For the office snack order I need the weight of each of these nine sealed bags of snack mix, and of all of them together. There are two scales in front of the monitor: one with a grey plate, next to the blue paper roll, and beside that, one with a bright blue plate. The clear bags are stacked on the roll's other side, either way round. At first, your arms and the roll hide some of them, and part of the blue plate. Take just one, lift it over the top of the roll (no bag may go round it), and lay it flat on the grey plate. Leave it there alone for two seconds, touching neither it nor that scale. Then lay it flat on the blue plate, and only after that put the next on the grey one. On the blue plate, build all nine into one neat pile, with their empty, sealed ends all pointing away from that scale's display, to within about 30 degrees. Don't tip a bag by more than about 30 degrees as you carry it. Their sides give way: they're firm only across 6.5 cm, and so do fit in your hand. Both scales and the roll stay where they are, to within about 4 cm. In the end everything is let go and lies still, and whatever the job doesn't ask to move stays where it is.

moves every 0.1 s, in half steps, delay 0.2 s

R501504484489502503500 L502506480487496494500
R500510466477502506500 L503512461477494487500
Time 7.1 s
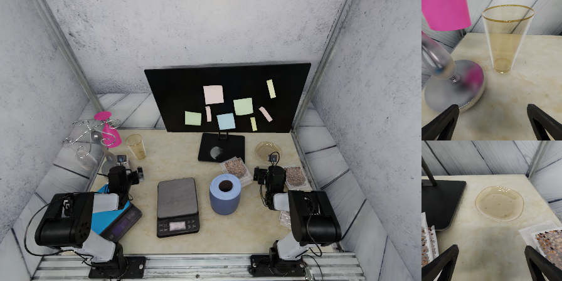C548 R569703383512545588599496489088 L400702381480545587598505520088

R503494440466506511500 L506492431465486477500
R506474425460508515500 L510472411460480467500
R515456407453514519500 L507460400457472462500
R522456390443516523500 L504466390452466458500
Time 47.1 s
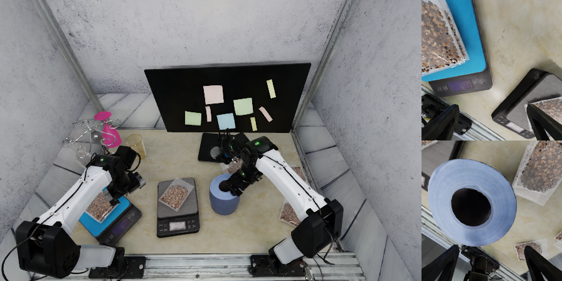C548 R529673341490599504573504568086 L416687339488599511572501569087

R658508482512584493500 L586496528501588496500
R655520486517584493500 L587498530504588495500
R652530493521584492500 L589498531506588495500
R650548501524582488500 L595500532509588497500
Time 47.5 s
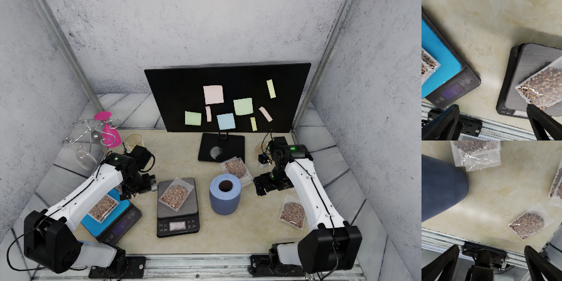C548 R560677338495600506597504524086 L430687341495599512596502529087

R648564509527580487500 L598502536512590495500
R622588509525572487500 L608506538514586496500
R603604512525566485500 L615510541514584494500
R562594508519546487500 L599520532512564495500
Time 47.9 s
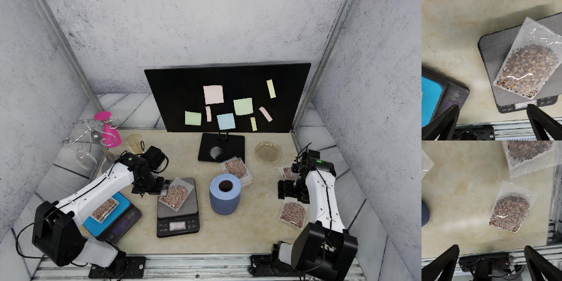C548 R581687335499600508598503483086 L442689343500599513600501491087

R536576506512530487500 L578528525507546496500
R525532516514516488500 L546518520507526496500
R523504520515510486500 L528510517506514495500
R521488519514508488500 L517502513505506497500
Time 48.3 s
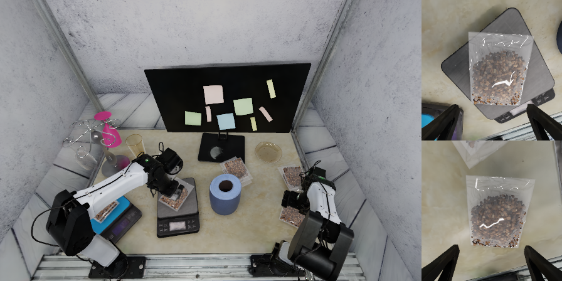C548 R590707331501600508590503457086 L457693345507599515589501455087

R517486511510506488500 L512502510
R515486506507506490500 L510502507
R513488504507506490500 L508502507
R511488503507504492500 L508502507
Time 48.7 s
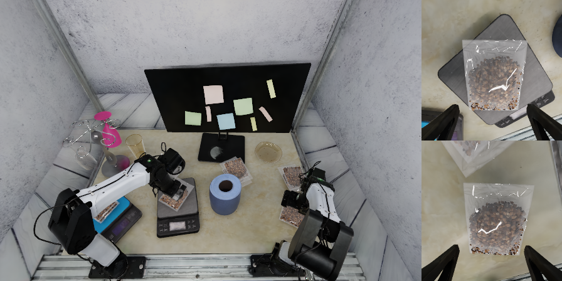C548 R591708333503599511589503455086 L458694347508598516588501452087

R508488502506504493500 L507500506
R504492501504502495500 L505498506
R502496499 L503496503
L501494502
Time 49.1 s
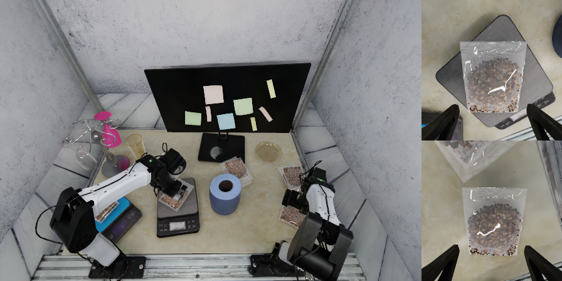C548 R592707333506599514589501454086 L459695347508598516588501452087

L501496502
L501496502
hold
hold
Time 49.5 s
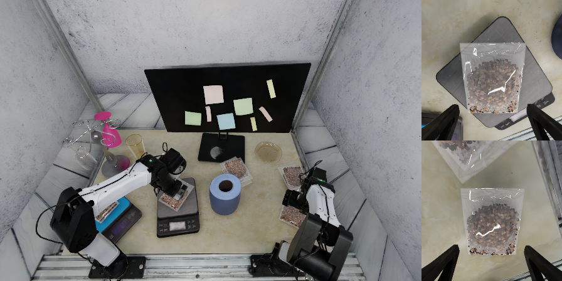C548 R593707333507599514588500453086 L459694347508598517587501452087

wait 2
R501530498 L503528503
R503560497 L507558506500502500500
R502576499 L503578503
R507572506 L499586498
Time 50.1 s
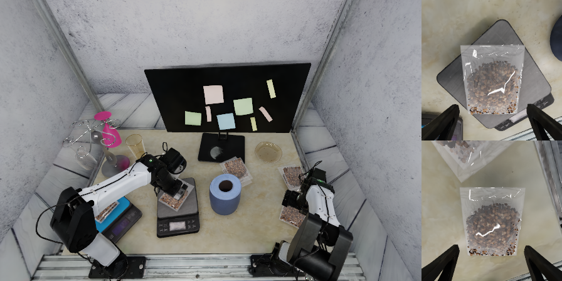C548 R592709333507599514588500453086 L460695348509598518587500452087

R509544517 L501556498
R513520520507500498500 L503528503
R511504518507500498500 L503512503
R507504511 L499510498
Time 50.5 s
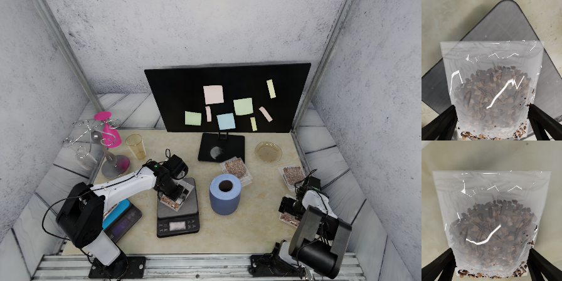C548 R591719331506599512588500453086 L460705348508598516587501451087

R503504505 L496512493
R501506502 L494512492
R501506502498498501460 L494512492496500501460
R500504500498498501460 L496508493498500501460
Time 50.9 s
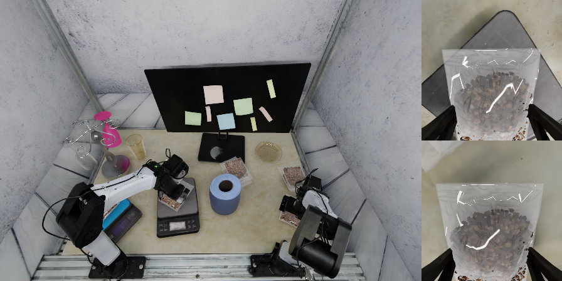C548 R593719332508599514588500452086 L461705349510598518587501451087

R500500500500498500460 L499504496498500499460
R500500500500500500460 L497504495498500499460
R500500500500500500460 L497504497498500499460
R500500500500500500460 L499504498498500499460
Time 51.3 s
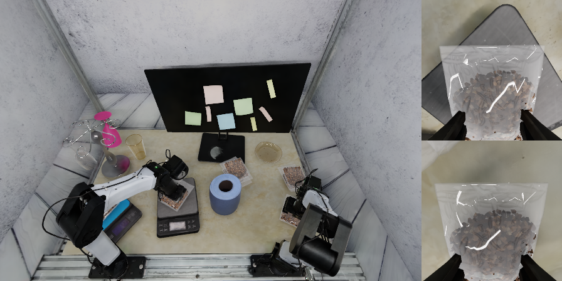C548 R593719332507599514588500453060 L460706348509598517587501451057

R495478490495500503490 L493488489496498501490
R488456478490500505490 L486470483493496504490
R477406480490496505490 L451452477491474503490
R469364486493492504490 L416432473489452501490
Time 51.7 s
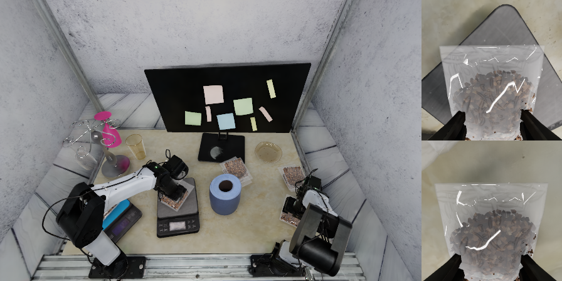C548 R592719332507599512588500453060 L460706348509598517587500451057

R444344498498486501490 L388424477494428500490
R418348496495484503490 L377426480498412499490
R388372491493482504490 L380444477499408502490
R376384488491484503490 L381460471497406503490
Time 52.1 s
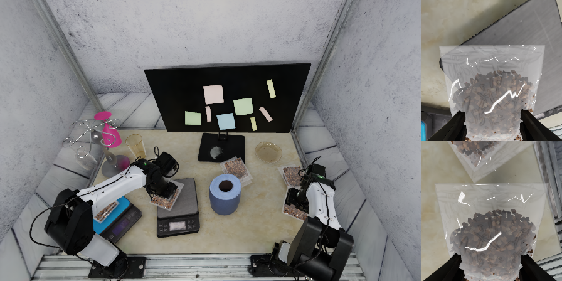C548 R591702334507599514590500456060 L451700346506599514594499466056

R367400492493482502490 L381468471498404506490
R365408497496484499490 L380468475502404507490
R363424503496484499490 L374470475506408508490
R362436507495486496490 L366470474508410509490
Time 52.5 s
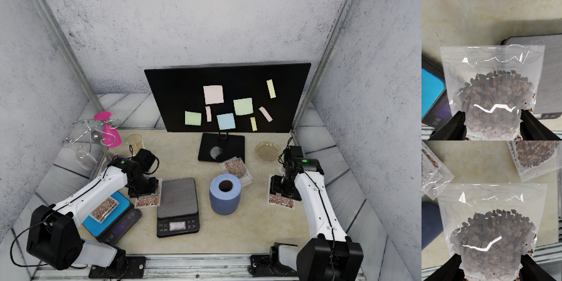C548 R570683338503599515597501475060 L434694344501599514599498510057

R361448511497488497490 L347474473508418509490
R360454515499488496490 L333478471507426511490
R361464517503490497490 L328492467505428510490
R363470519505490497490 L331502466503432509490
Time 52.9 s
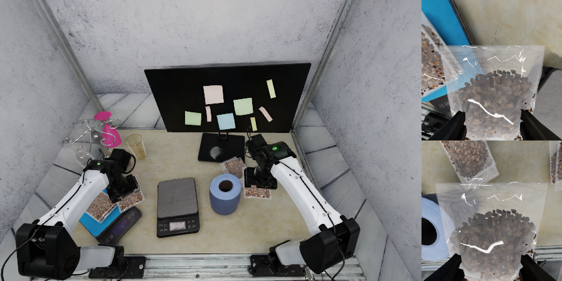C548 R544672341500599515600501494060 L413691341493599514584498554057

R391478515504494499490 L367508471502450507490
R417484513504498499490 L397510480500464506490
R461488505 L444508492500484506490
R487488500503506497490 L471500500500494506490
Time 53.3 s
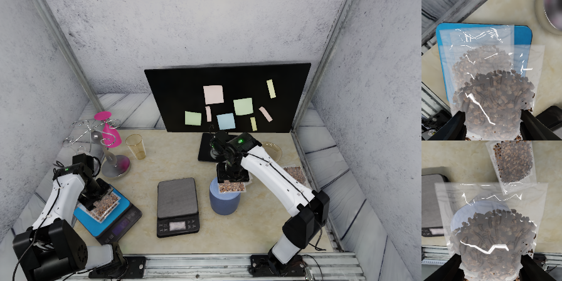C548 R519668345498599515600501507060 L386692335486599510555499584057

R503488497503506497490 L485492502502500507490
R505486497505504497490 L487490500500500506490
R503488497 L488490498
R502488499 L488490498
